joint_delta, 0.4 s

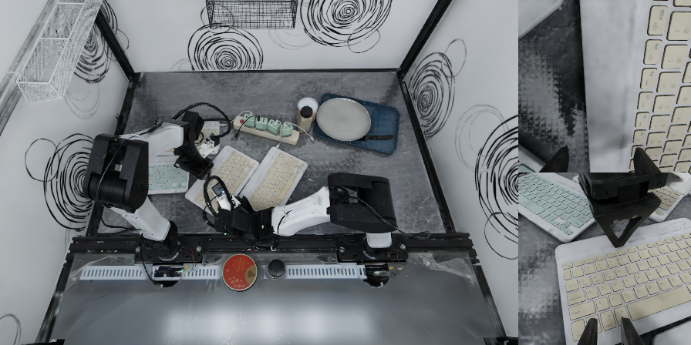R joints 84 111 57 14 38 30, 134 144 61, 66 53 -53, 63 -78 0, 21. L joints -17 94 53 -47 9 20, 250 229 27, -3 -10 -99, -55 -83 10, 49. Camera -168 28 854, 45 0 -89, -1 -100 -1

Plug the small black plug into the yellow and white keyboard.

R500500500500500500501 L500519481520499500499
